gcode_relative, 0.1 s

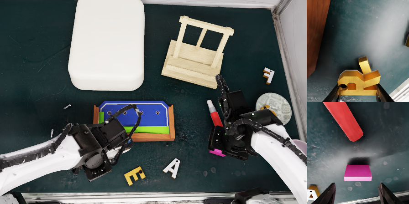R 175 -262 61, 0 0 -100, -32 -95 0, 67. L 142 112 31, 1 0 -100, -91 -42 -1, 53. Camera -5 5 860, 38 -7 -92, -3 -100 7

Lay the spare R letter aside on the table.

T1 G91 G1 X-1.1 Y-0.1 Z1.0 A-0.1 B0.1 C-0.1 S66.9
T2 G91 G1 X-0.4 Y0.4 Z6.5 A-1.3 B-0.9 C0.0 S12.4
